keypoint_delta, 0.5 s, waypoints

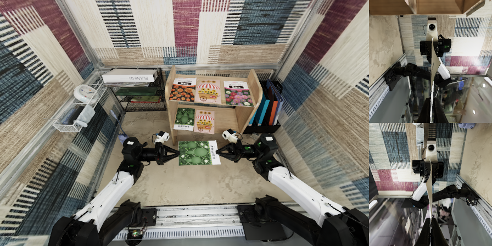R 145 518 252, -100 0 -3, 0 100 -1, 2. L -40 519 247, 100 0 3, 0 -100 0, 2. Camera 799, -1 78 63, 100 1 0

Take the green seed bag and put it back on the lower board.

R500500500500504500500495500 L499500500499457500499548501
